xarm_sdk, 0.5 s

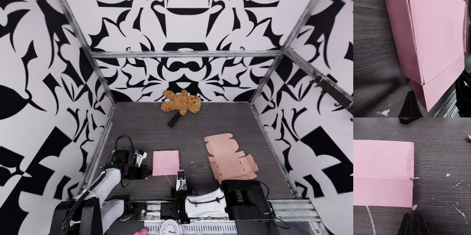R 141 40 32, 86 4 -50, 5 -100 1, 12. L 174 206 34, 19 -65 -74, -15 -76 63, 0. Camera -48 65 802, 62 -1 -78, -1 -100 0
right.set_servo_cartesian([141.1, 40.1, 32.4, 179.4, -59.9, 3.2])
right.set_gripper_position(110)
left.set_servo_cartesian([174.3, 205.7, 33.9, 139.4, -14.0, 0.8])
left.set_gripper_position(0)

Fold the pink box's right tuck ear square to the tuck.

right.set_servo_cartesian([140.5, 40.6, 18.4, 180.4, -61.9, 1.5])
right.set_gripper_position(165)
left.set_servo_cartesian([174.2, 205.7, 33.9, 139.4, -13.9, 0.8])
